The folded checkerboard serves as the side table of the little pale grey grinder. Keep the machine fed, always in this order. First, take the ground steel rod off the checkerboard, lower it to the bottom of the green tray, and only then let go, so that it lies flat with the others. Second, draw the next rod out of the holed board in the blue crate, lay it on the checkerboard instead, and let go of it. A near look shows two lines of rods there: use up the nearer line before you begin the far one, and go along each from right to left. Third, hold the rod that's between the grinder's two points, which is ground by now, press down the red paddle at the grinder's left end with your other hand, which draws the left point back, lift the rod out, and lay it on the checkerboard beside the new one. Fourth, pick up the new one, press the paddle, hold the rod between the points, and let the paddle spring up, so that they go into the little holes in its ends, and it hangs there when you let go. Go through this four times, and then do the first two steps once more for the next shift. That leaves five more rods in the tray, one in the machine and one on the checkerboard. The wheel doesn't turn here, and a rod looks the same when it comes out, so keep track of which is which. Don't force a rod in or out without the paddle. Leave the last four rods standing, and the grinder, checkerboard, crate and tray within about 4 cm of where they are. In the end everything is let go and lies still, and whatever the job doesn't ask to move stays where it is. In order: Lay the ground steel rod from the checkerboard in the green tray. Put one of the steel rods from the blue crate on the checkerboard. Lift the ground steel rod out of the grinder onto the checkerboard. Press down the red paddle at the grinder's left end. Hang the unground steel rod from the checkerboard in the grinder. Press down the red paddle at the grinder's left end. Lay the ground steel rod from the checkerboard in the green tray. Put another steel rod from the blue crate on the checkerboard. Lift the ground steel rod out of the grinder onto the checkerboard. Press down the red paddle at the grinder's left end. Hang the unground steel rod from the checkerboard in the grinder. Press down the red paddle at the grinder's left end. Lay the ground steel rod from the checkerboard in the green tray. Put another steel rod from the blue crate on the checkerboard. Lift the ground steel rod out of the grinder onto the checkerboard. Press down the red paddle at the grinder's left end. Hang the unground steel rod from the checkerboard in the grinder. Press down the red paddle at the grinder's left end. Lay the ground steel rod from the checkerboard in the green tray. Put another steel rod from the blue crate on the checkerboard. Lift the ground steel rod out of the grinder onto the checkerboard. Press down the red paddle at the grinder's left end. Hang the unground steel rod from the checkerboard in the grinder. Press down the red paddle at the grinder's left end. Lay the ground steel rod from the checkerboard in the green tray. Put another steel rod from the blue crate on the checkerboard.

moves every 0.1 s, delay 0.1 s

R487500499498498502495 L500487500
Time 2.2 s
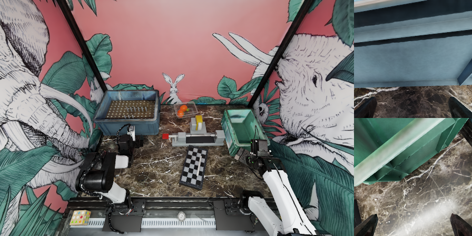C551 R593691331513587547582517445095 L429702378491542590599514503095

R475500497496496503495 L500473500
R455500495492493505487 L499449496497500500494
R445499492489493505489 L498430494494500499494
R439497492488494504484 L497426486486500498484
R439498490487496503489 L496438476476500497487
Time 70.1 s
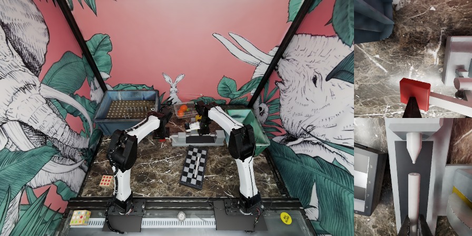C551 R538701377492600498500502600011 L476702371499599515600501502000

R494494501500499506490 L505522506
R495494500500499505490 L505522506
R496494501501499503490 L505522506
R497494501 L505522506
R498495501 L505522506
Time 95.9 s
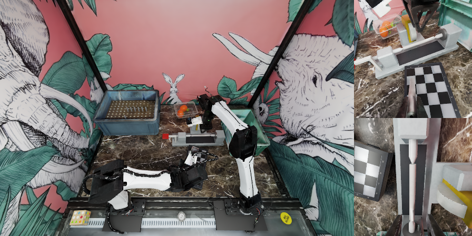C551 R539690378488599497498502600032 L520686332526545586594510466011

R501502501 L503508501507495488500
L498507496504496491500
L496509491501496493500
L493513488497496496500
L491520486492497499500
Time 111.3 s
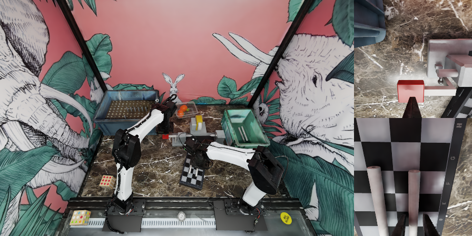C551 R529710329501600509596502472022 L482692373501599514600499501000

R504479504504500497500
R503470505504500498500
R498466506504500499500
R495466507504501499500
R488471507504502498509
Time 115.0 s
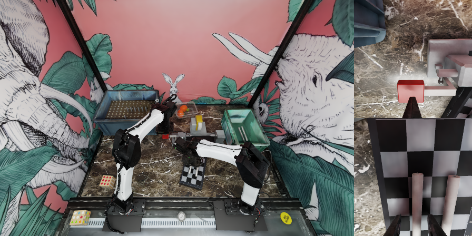C551 R519710333504599513595501469035 L482692373501599514600499501000

R502505498
R501504498
hold
hold
hold
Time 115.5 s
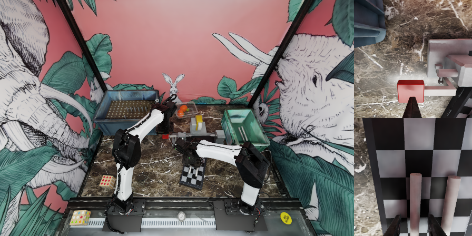C551 R520711333504599513596500470035 L482692373501599514600499501000

R499501500500500501465
R500501500500500500465
R502501498499500499485
R503501497498500499490
R503501497498500499490
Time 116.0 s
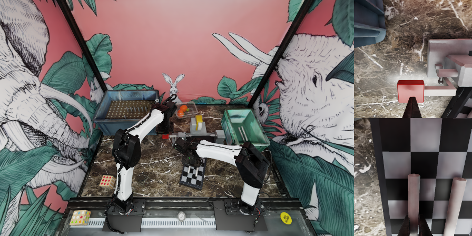C551 R519711334502599514596502471011 L482692373501599514600499501000

R503501497498500499490
R503501497
R503501497
R503501497
R503501497
R503501497
R503501497
R503500497
R503500497
R503496497
R503492497
R502482498
R500472500
R497463504501498501490
R492457511504496504490
R493458519504487505490
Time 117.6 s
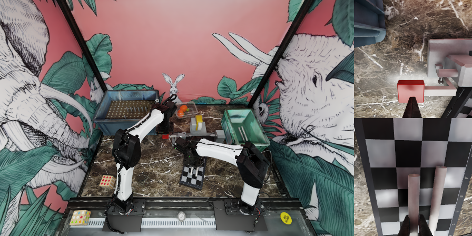C551 R522708330508599507596494473011 L482692373501599514600499501000

R497461523503480505490
R502464532502471505490
R504467537501464505490
R504470540501458506490
R504474541501455505490
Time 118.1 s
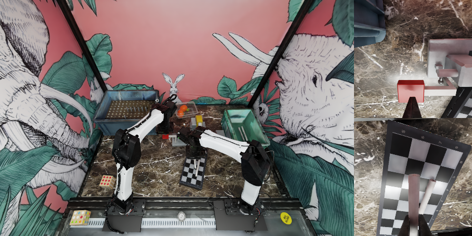C551 R525698337505600503600495500011 L482692373501599514600499501000

R503480541501453505490
R503482541501453505490
R503483542502452506490 L500505500
R504482543503452507490 L499510500
R503484543504452507490 L496517500
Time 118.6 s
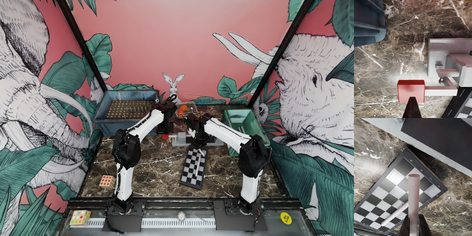C551 R530693350501600498587500549011 L482693372500599513600500501000

R503485544504452508490 L495520502
R503488544505453508490 L494520504503500498500
R503490544506453509490 L496522505503501497500
R503492543507453509490 L498524505502501497500
R502492544507453510490 L500526505501501497500
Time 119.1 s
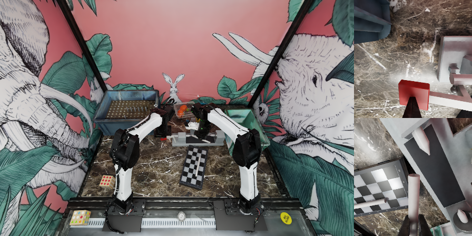C551 R535692364496600495549506587011 L477700371497599513600503502000

R499499539508457509490 L503525505501502496500
R498505534508461509490 L504525506502502496500
R496511523507471507490 L506523506502502496500
R493513521508480507490 L506525505501501496500
R491509520509488507490 L507525505500501496500
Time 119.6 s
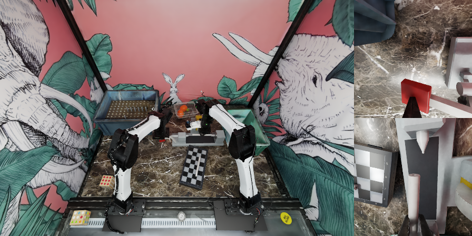C551 R539697373493599491507509599011 L475704371497599514600503502000

R492508517508494506490 L508525504499502497500
R492501517508497506490 L508525504499502497500
R493497517508499505490 L508525504499502497500
R493494517508500505490 L508525504498501497500
R493493516507500505490 L508525504498501497500
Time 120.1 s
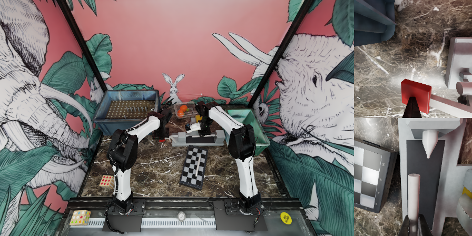C551 R538701374491599492498508600011 L475704371497599515600502502000

R494493515507500504490 L508525504498501497500
R494493514507500504490 L508525504498501497500
R495493513506500504490 L508525504498501497500
R496493510505500503490 L508525504498501497500
R497493507503500502490 L508525504498501497500
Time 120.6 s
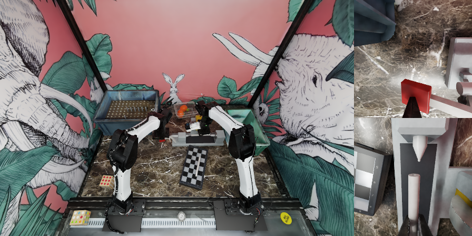C551 R537701376489599495498505600011 L475704371497599515600502502000

R497493504 L509525504498501497500
R498495502 L508525504498501497500
R500498500 L509525504498501497500
L508525504498501497500
L508525504498501497500
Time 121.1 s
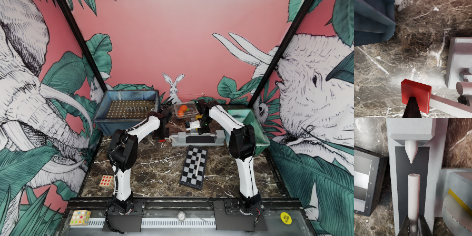C551 R537700378487599498498502600011 L475704371497599515600502502000

R500502499 L508525504498501497500
R500505499 L509525504498501497500
R500509499 L508525504498501497500
R500513499 L508525504498501497500
R501515498 L508525504498501497500
R501514498 L508525504498501497500
R500510499 L508525504498501497500
R500507499 L509525504498501497500
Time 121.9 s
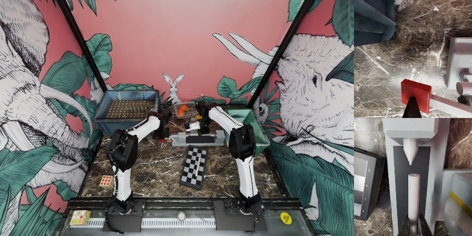C551 R537702378487599498498502600011 L475704371497599515600502502000

R501506498 L508525504498501497500
R501506497 L508525504498501497500
R501506497 L508525504498501497500
R501506497 L509525504498501497500
R501505497 L509525504498501497500
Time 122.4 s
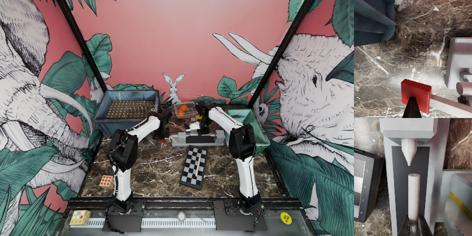C551 R537703379487599498498502600011 L475704371497599515600502502000

R501503498 L508525504498501497500
R500502499 L508525504498501497500
L508525504498501497500
L508525504498501497500
L509519504498501497500
L509513504498501497500
L510505504498501497500
L511496504498501497500
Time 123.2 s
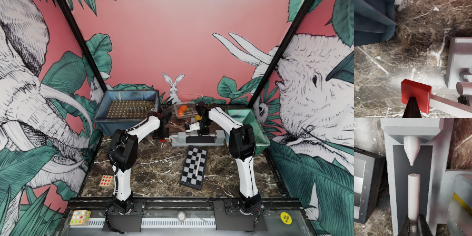C551 R537704378488599497498503600011 L475704371497599515600503502000

L513490504499501497500
L513486504499501497500
L514487503
L514489501
R499500502 L514488501
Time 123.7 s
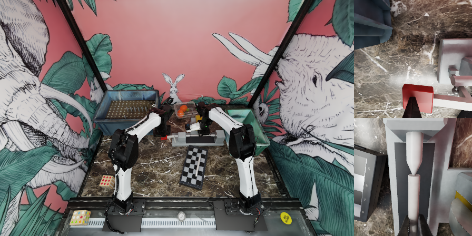C551 R538704377488599496498504600011 L478698373499599514600501501000

R499500503 L514484500
R499500503 L513482500
R499500502 L510483499
L505488499
L503491499
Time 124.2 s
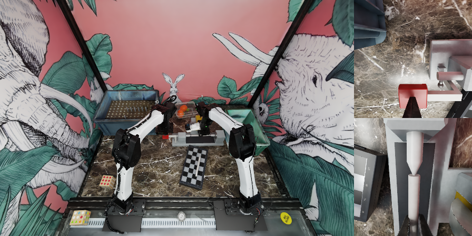C551 R538704377488599496498504600011 L481694373499599514600501500000

L503494500
L504494502
L505493503502499498500
L505493503502499498500
L504494502
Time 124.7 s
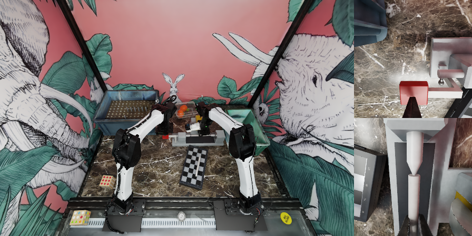C551 R538704377488599496498504600011 L481693373499599513600501501000

L503496501
L502498500
L501498501
L501498501
L500498501
